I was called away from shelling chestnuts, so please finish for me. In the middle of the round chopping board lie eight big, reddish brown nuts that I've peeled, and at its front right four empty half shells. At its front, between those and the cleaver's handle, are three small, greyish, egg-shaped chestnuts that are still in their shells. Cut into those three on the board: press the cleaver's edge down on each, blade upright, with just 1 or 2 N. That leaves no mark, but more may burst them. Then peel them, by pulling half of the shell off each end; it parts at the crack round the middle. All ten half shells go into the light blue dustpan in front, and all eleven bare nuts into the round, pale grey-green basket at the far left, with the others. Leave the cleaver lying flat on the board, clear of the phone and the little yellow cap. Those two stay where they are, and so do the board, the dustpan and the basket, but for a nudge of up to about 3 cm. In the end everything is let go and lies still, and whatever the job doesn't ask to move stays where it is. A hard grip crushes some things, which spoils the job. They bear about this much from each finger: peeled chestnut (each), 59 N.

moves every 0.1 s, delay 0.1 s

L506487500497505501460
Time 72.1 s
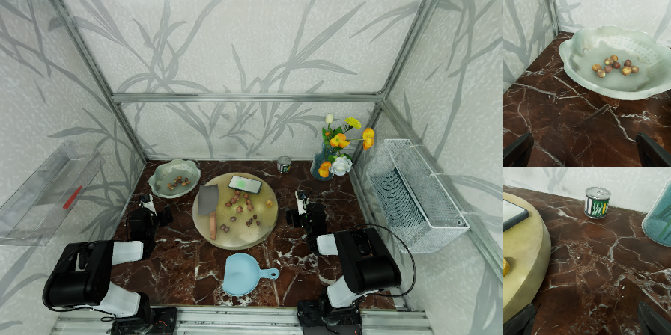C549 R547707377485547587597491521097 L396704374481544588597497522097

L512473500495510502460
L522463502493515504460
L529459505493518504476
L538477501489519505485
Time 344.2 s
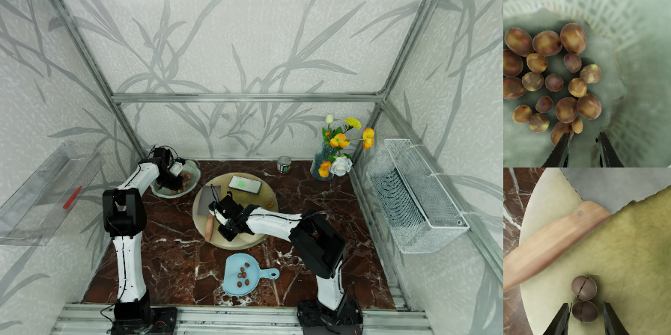C549 R472710352462587530562500579035 L410714409511595529594500465027

R503510497
R503511497
R502509497499500499495
R501505499499500500495
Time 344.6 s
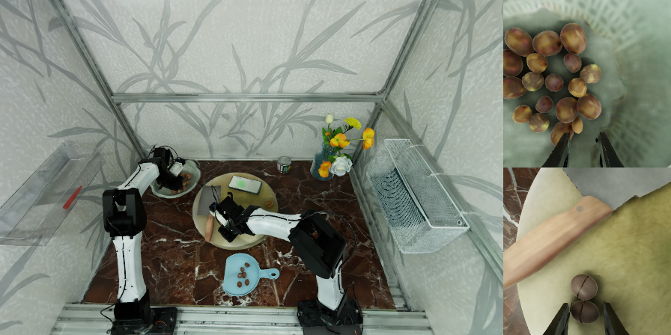C549 R472712352463588529562500579033 L410714409511595529594500465027

R500502499499500500492
R500500500500500501492
R500500500500500500492
R500500500500501500492
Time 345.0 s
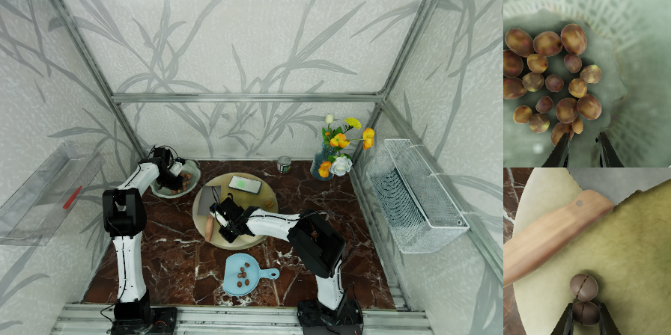C549 R472713352462588529562500579024 L410714409511595529594500465027

R501500500500501500492
R501500500500500500492
R501500499500500500495
R501500499499500500495
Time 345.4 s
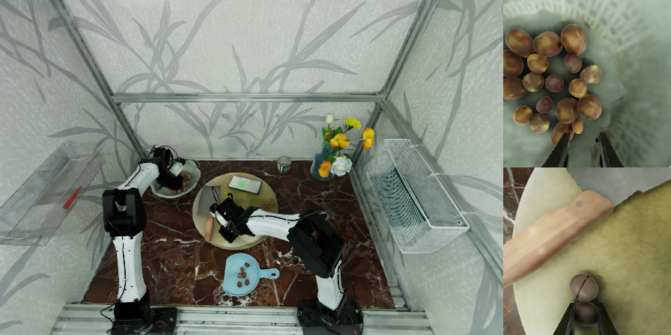C549 R472713352462588529562500579023 L410714409511595529594500465027

R501500500500500500506
hold
hold
hold
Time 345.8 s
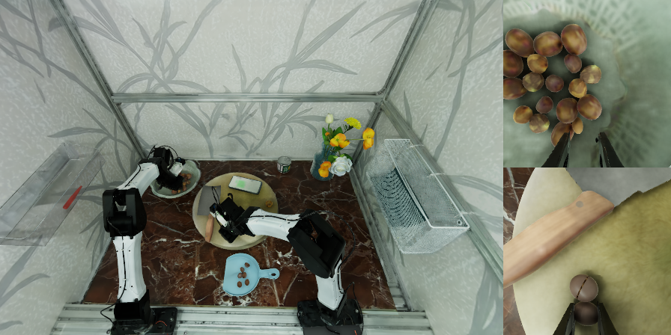C549 R472713352462588530562500579023 L410714409511595529594500465027

R501497499
R502493497
R503490497499508500500
R504487496499515500500
R505485494500522500500
R506483493500525500500
R507483493501527500500
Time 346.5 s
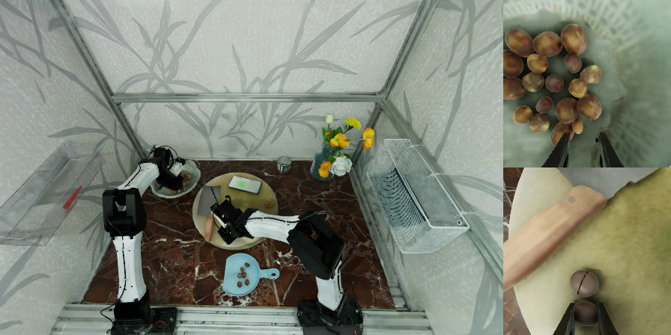C549 R473713350468589533573500569023 L410714409511595529594500465027

R509483495501529501500
R509483496502530501500
R509484497502530502500
R507486499503530502500
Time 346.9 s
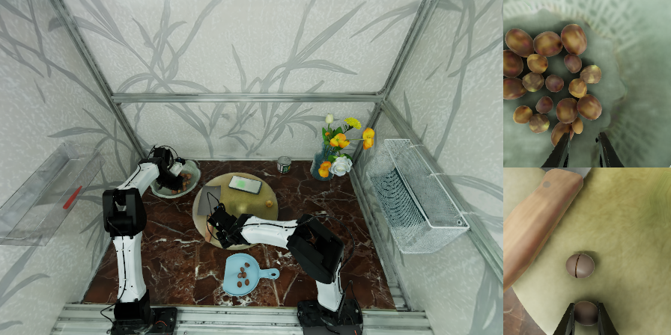C549 R475713346479590539587499549023 L410714409511595529594500465027

R505489502503531502500
R503488505504523502500
R502491506503515501500
R503495505502509499500
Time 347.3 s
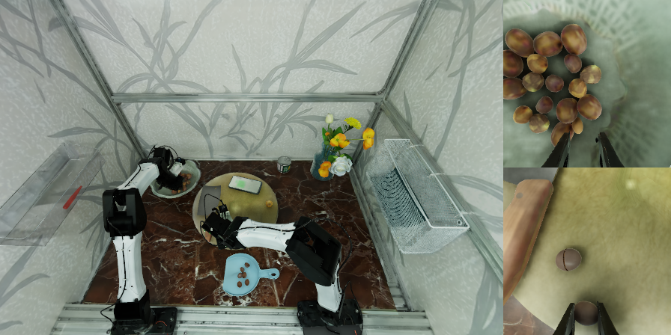C549 R476711346486589544596501528023 L410714409511595529594500465027

R502495505502505499500
R500497505502504499500
R499500505503503499500
R498503504
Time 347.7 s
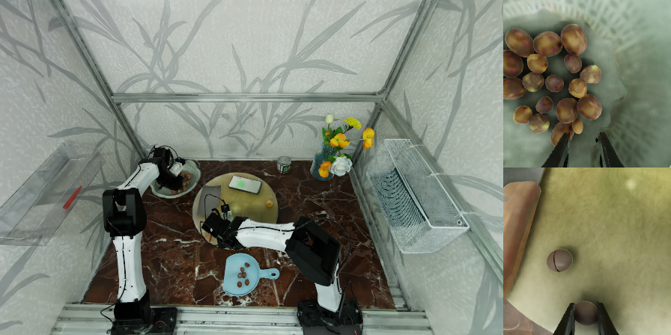C549 R477711346489589545597500525023 L410714409511595529594500465027

R498506503
R497504503
R497501503
R498500502
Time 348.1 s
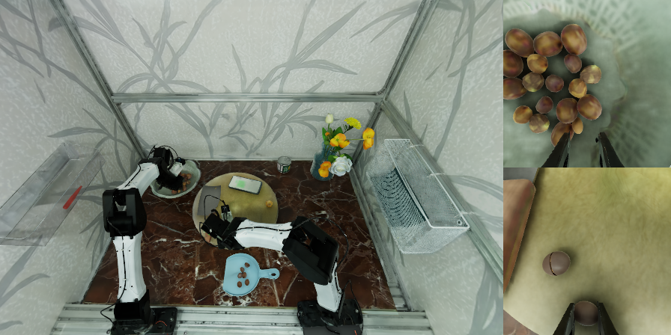C549 R477712346490588546597499524023 L410714409511595529594500465027

R499500502
R499500501501500500514
R499500501501500500511
R499501501501500500506
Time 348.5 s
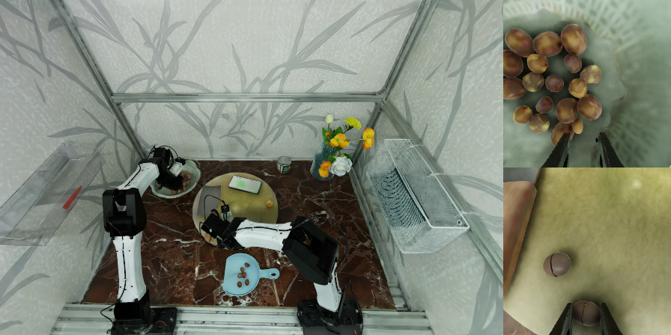C549 R477712347490588546597499524031 L410714409511595529594500465027

hold
hold
hold
hold
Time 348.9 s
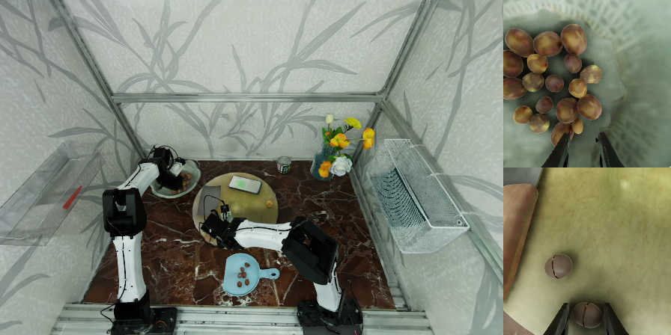C549 R476712347489588547597499524034 L410714409511595529594500465027

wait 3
R501493500
R501486500
R501480500
R500472500
R497471501502492504495
R497472501504485507495
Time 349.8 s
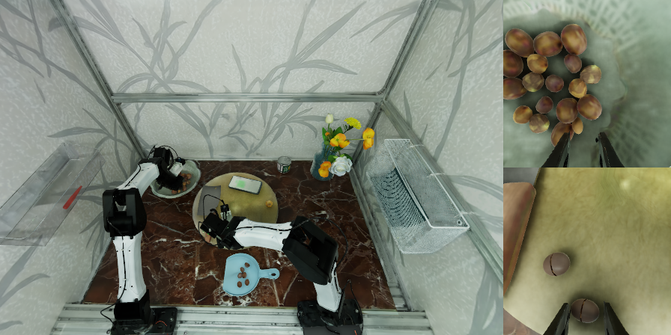C549 R477711347491588546597497524033 L410714409511595529594500465027

R497473500506478510500
R494474500506474512500
R491473504507473513500
R487472504508471514500
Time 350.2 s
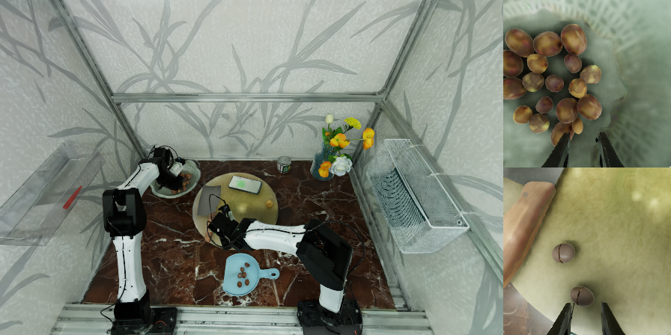C549 R479708345479586546592501540030 L410714409511595529594500465027

R486472503508470515500
R485471501508469515500
R484470501508469516500
R484469500509469516500
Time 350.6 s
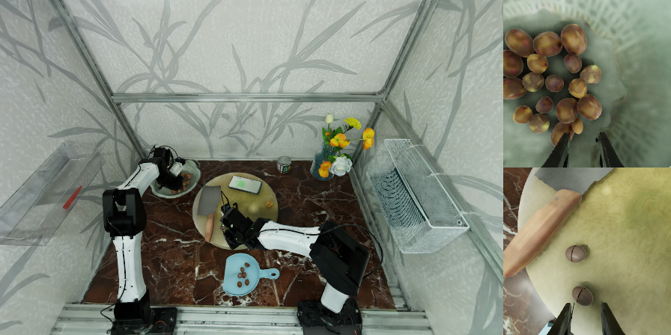C549 R479705346459582541577507563030 L410714409511595529594500465027

R485469499509469516500
R486468498510468516500
R486468497510468517500
R488468496510467517500
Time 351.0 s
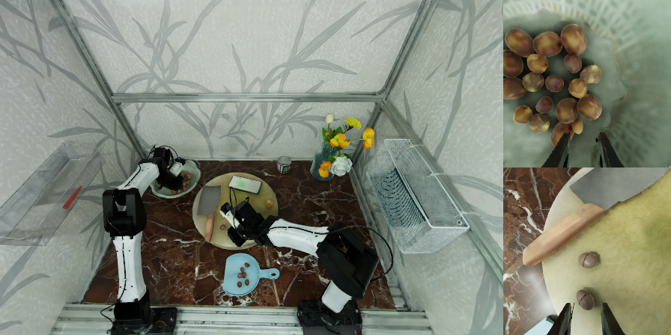C549 R478703347442575532559511580030 L410714409511595529594500465027

R489473495510467517500
R491478495510467517500
R492484493510467516500
R493489492509466516500
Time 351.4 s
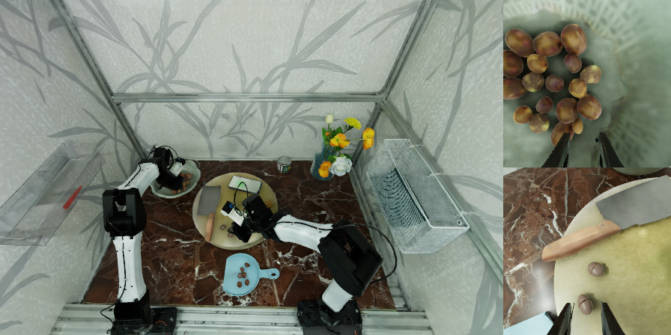C549 R478699348427566520536511593030 L410714409511595529594500465027

R494495490509466515500
R495495490508466515500
R494491490509466516500
R494487492510467517500
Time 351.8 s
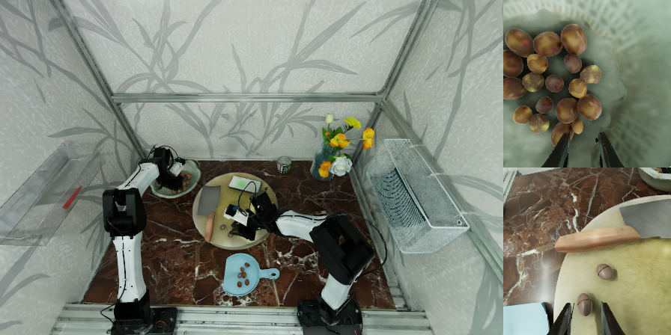C549 R478703347420560504512510599030 L410714409511595529594500465027

R494486493508474515500
R495488492505482511500
R496491492503488508500
R496491494501492507500
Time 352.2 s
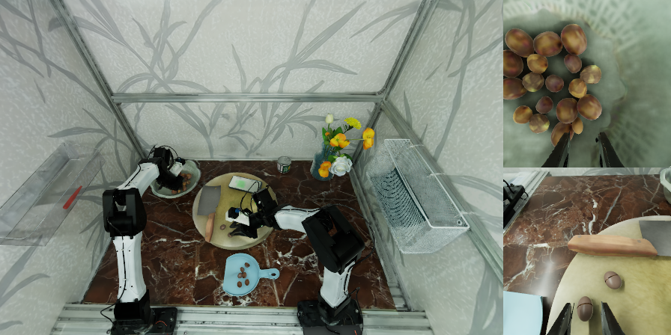C549 R478704347416553492492504600030 L410714409511595529594500465027

R497490496501494506500
R497489497500495506500
R497488497500495506500
R497488497500495506500
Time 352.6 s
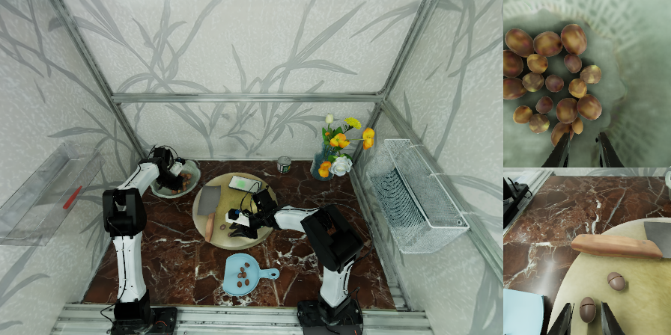C549 R477705346416553490490503599030 L410714409511595529594500465027

R497488498500496506500
R497489499500497505500
R498491500501498504500
R498493501501498503500
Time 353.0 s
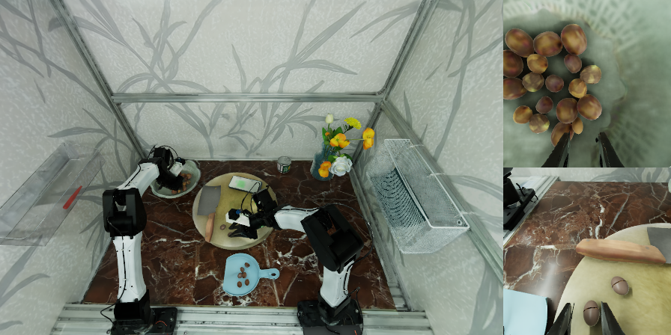C549 R477704345414550487487504599030 L410714409511595529594500465027

R499495502
R499497502
hold
R501502499
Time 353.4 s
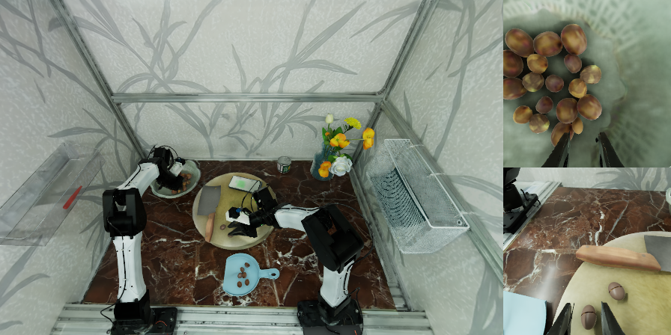C549 R476701345413548486485502599030 L410714409511595529594500465027

R501502499
R501502499
R501502499
R501502499
R501502499
R501502499
R501502499
R501502499
R502506501
R503511502
R504515502499499499500
R504517502
R502516501
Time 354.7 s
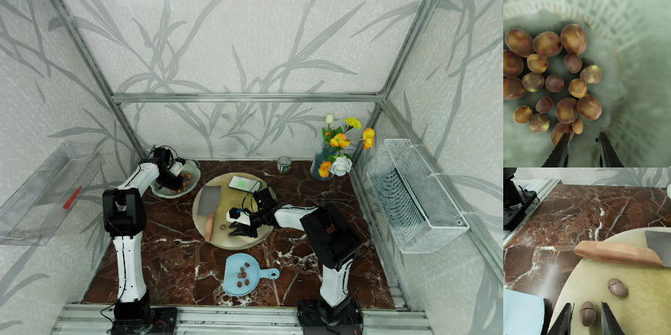C549 R477705346414549486486503599030 L410714409511595529594500465027

R500513500
R500509500
R500508499
R500508498
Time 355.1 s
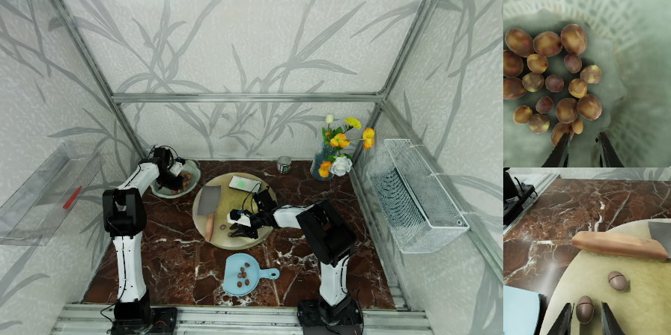C549 R477708347414549486485503599030 L410714409511595529594500465027

R500508498
R501509498
R501509498
R500509498
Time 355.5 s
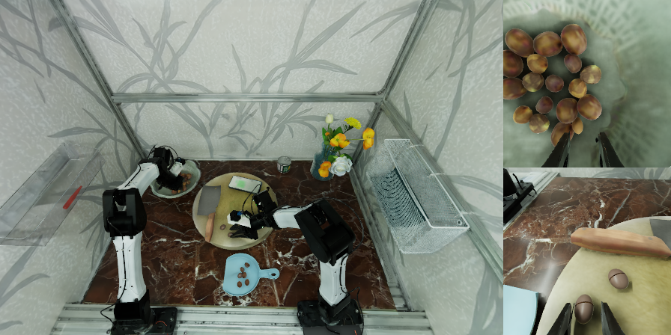C549 R477710347414549486485503599030 L410714409511595529594500465027

R500507498
R500505498
R501503498
R501502498
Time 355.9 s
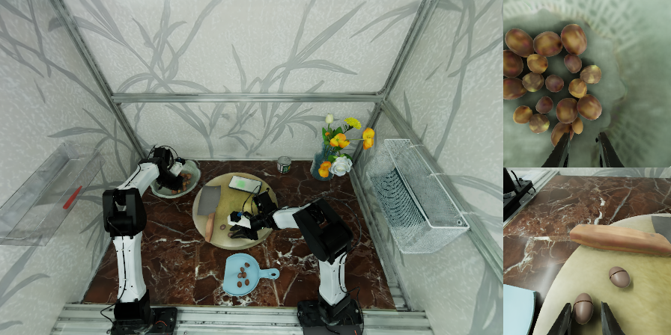C549 R477711347414549486485502599030 L410714409511595529594500465027

R501502498
hold
hold
hold
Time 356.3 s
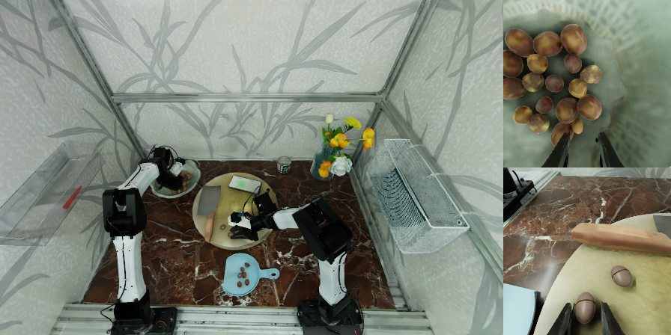C549 R478711346414548485485503599030 L410714409511595529594500465027

hold
R499501499
R499501498
hold
hold
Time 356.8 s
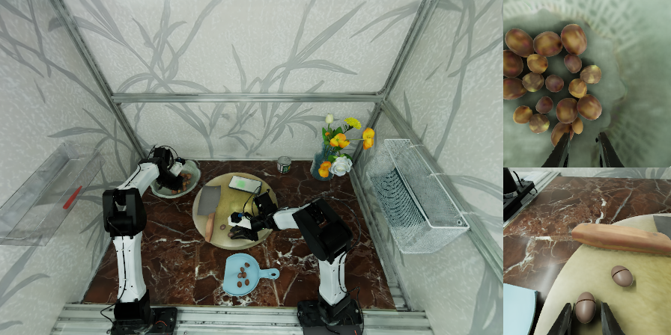C549 R478712346414548485484502599030 L410714409511595529594500465027

hold
hold
hold
R498499500
R498500500
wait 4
L500485497
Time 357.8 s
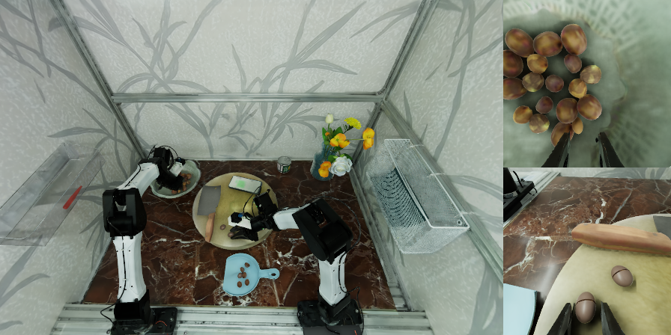C549 R478712346413548485485502599030 L410714409511595529594500465027

R498500500 L500470494
R498500500 L500456492
R498500501 L500459493
L504454488501501495500
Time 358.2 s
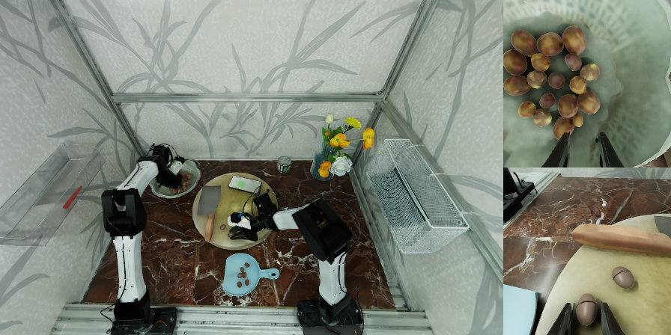C549 R477712346413548485485503599030 L410711409511595528594499465027

R499500502 L509450482501502490500
R499499502 L514442478501503486500
R499499502 L517436476502503483500
R499499502501500500492 L518440469503503482500
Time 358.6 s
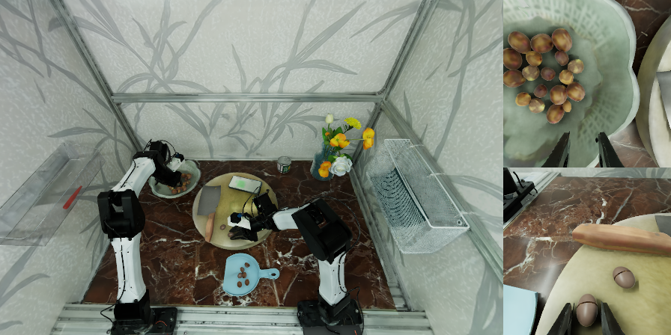C549 R477712346413548485485503599030 L413702405519595525593491463027

R500499502501500500492 L519448462502503482500
R500499501501499500483 L522461455501503481500
R500499501501499500485 L524472453500503481500
R500499500500499500488 L525479454500503481500
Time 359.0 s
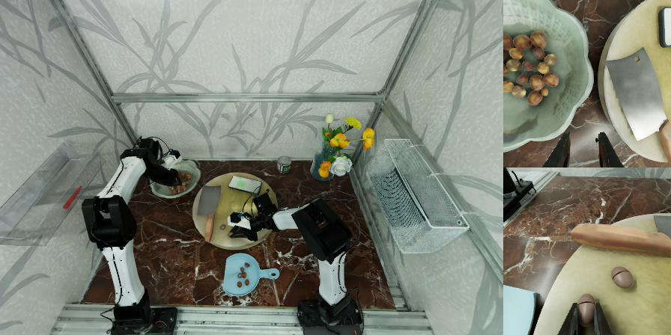C549 R477712346413548486485502599017 L419690395534590525589477461027

R500500499500499500489 L524480459502503481500
R501501499500499500493 L524478461504502480500
R501500499500499500493 L524476462504502480500
R501486499500500500493 L524476461504502480500
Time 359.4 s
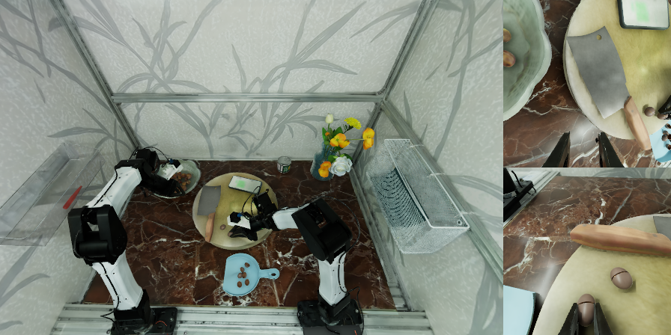C549 R477712346414548485485502599016 L426689380549585521583462459027

R501471500 L525476462504502480500
R501457499505500506490 L525478460504502480500
R500443499510500513490 L525479460503502480500
R502440492514499518490 L525479460503502480500
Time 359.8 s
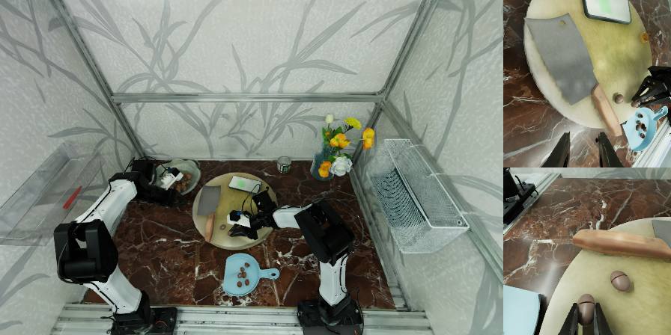C549 R477707346413548486484501599016 L433686368563575520575449458027

R505446482514498520490 L526479460503502479500
R508455472514498521490 L526480459503503479500
R508459467515498522490 L527480459503503479500
R509462463516498523490 L527479459503503479500
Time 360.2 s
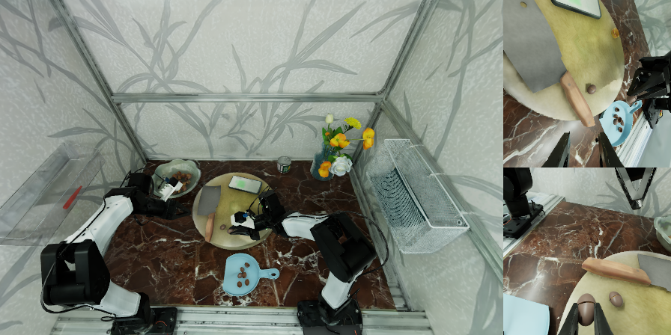C549 R480694339406534491485485598016 L439683353576562519564436457027

R508462462518498524490 L527480458503503479500
R508463460519498525490 L528480457502504479500
R508462459520498526490 L528480458502504479500
R509461460520499526490 L528481459501504479500
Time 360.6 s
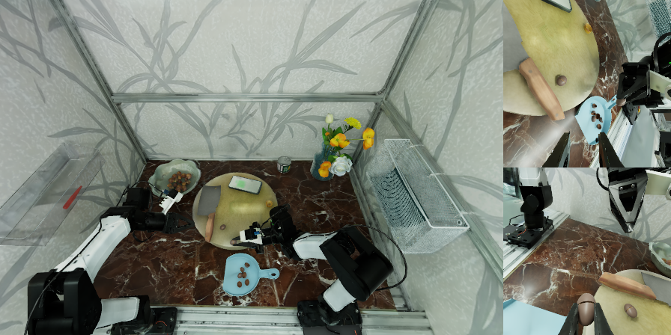C549 R483691326402518492487471595016 L447681340585549518552426456027

R510459462521500527490 L528482459501504479500
R508462477517501522490 L529483460501504479500
R505468490513502516490 L530484462501504479500
R503476499508503510490 L532485465502504479500
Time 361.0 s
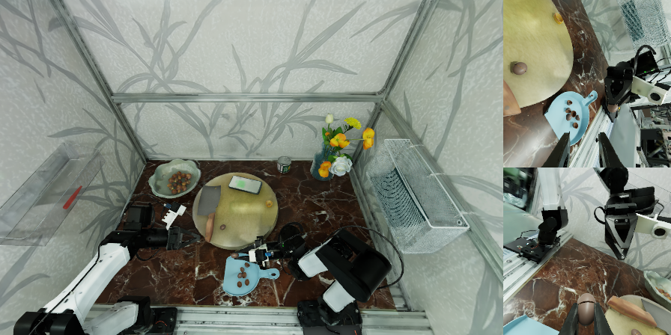C549 R485684316401502490490455589016 L455680327593534515537419456027

R503485499504503506490 L532485469502504480500
R503490499502503504490 L522483483502502484500
R503491499501503504490 L521482491503500489500
R503492499501502503490 L521484495505497493500
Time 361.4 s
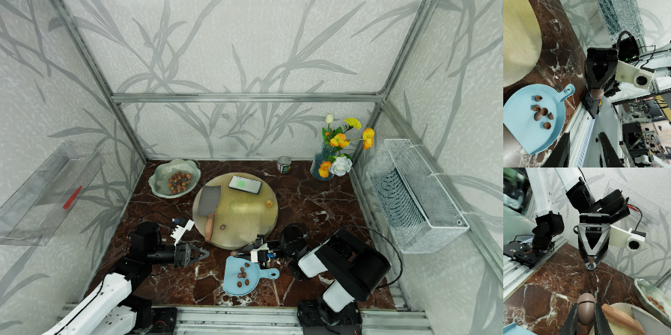C549 R485682316400498492493452588016 L464680318597521510523413456027

R502494499 L522490491505498496500
R501496500 L515493495504496497500
L511495503504495497500
L510497506504495498500
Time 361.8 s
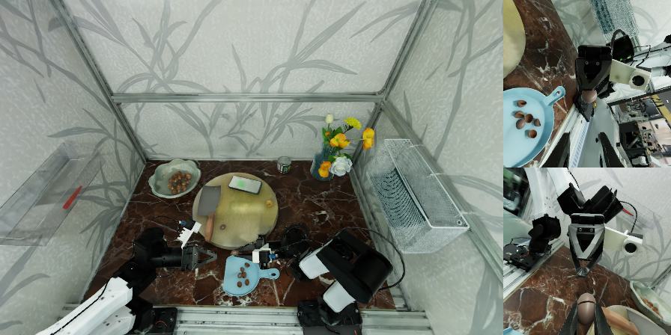C549 R485680316400496493496451587016 L470678314598519508521413455027

R500502499 L511498505503496498500
L510497504504497498500
L508496504504497497500
L508494504505497497500
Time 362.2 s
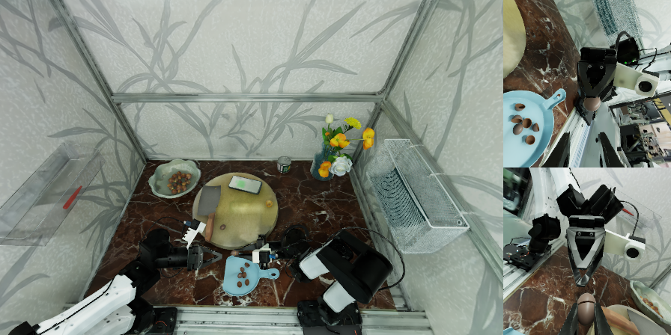C549 R486680316400496493496451587016 L474680315597521510523413456027

L508494503505498497500
L507494502504498497500
L504493502504498497500
L501492502505498497500
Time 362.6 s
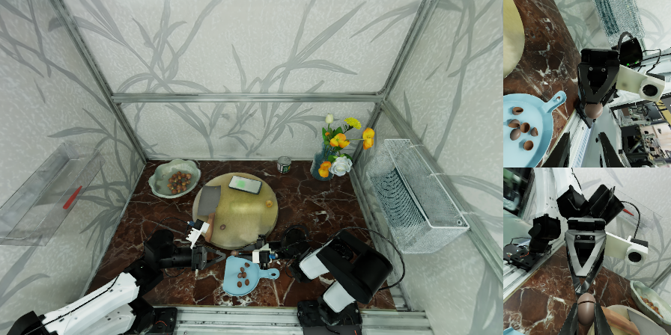C549 R485680316400496493496451587016 L476681315597521510523413456027

L500492502505498497500
L500492501504499497500
L500492500504499497500
L500493499504500497500
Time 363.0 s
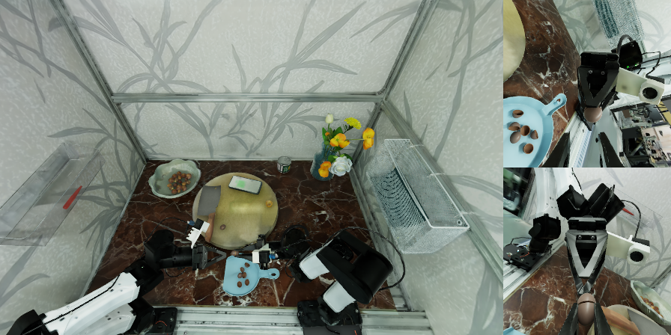C549 R485680316400496493495451587016 L477680316597520512523414455027

L499496499503500498500
hold
hold
hold
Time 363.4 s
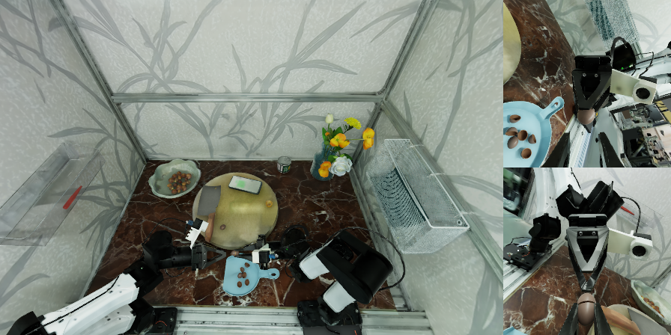C549 R485680316400497493495452587016 L477678316598518513522415453027

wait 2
L506501500500499502500
L511502501499498504500
L514502502499497505500
L510501505499496505500
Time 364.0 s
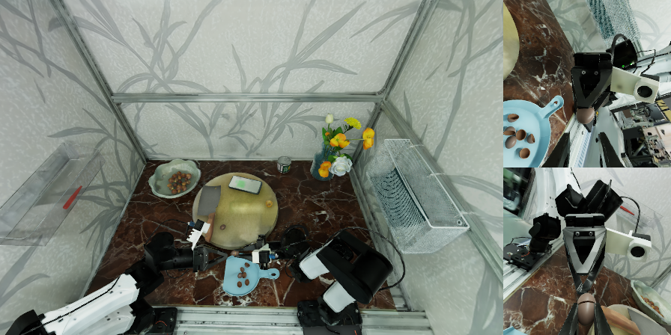C549 R485680316400497493495451587016 L478679315597519512523415453027

L509498508500496503500
L509497508501497502500
L511497506
L512494506
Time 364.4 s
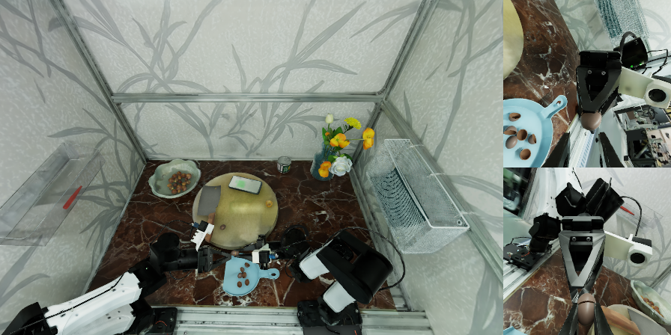C549 R485680316400497493495451587016 L480682315596523514527415455027

L512491506
L510489507502499498500
L507488506502499498500
L505487506502499498500
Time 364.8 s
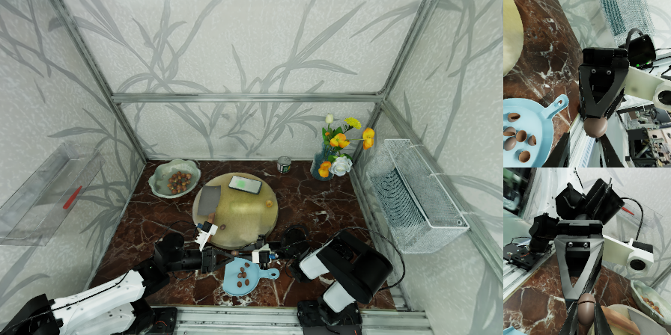C549 R485680316400497493495451587016 L483683315596525514528415455027

L505488506502499498500
L505488505502499498500
L505488505
L504490505
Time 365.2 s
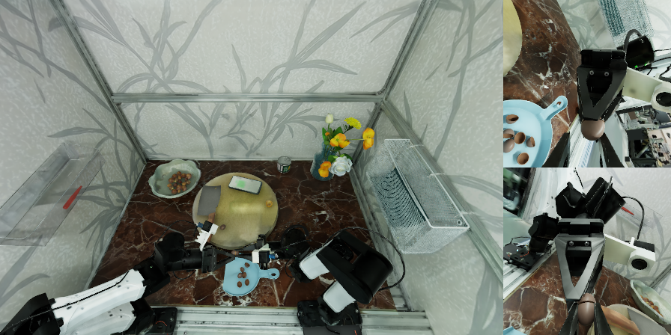C549 R485680316400497493496451587016 L483681316596524514528416454027

L502495503
hold
hold
hold
